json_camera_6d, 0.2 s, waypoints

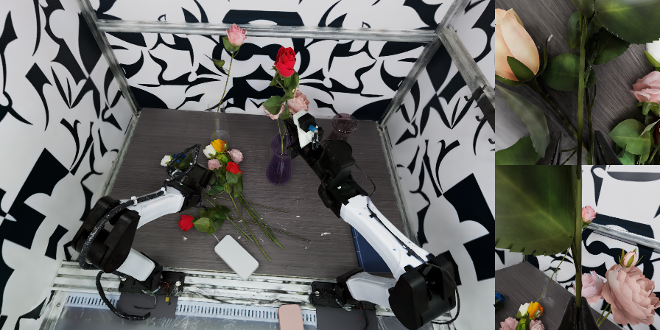R 111 -119 730, -52 -77 38, 85 -53 8, 2. L -193 91 992, -12 -2 99, 69 -72 7, 28. Camera 928, 1 -54 -84
{"right": {"position": [0.111, -0.119, 0.730], "rotation": [-0.140, -0.362, -0.922, 0.845, -0.528, 0.079], "gripper": 0.002}, "left": {"position": [-0.193, 0.091, 0.992], "rotation": [-0.712, -0.695, -0.101, 0.692, -0.719, 0.067], "gripper": 0.028}}

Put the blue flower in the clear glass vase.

{"right": {"position": [0.113, -0.111, 0.762], "rotation": [-0.114, -0.343, -0.932, 0.846, -0.525, 0.090], "gripper": 0.000}, "left": {"position": [-0.192, 0.093, 0.993], "rotation": [-0.713, -0.694, -0.096, 0.691, -0.720, 0.067], "gripper": 0.027}}
